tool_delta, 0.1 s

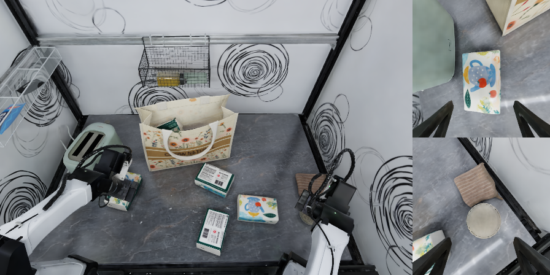R 378 746 323, 31 81 49, 84 1 -55, 92. L -305 765 409, -9 90 44, 95 21 -24, 93. Camera 879, 0 77 64, 100 -1 0

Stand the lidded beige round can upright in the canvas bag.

R495504508498499501501 L500500500500500500501
